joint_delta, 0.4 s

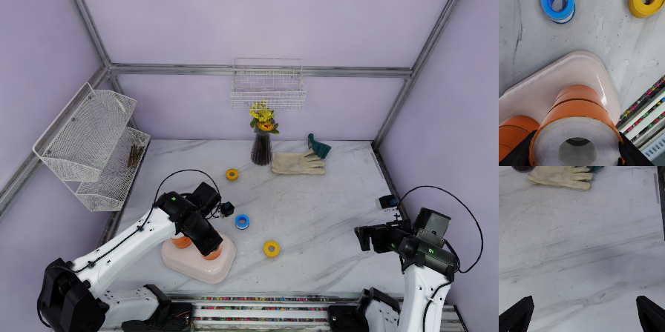R joints -31 39 43 -55 -27 -31, 207 -333 191, 69 12 -71, 17 -99 0, 95. L joints -35 70 59 -67 2 12, 187 163 147, 13 -15 -98, -75 -66 0, 67. Camera -139 36 880, 65 0 -76, 1 -100 0

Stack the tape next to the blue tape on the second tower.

R500500500500500500501 L500499500501500500529
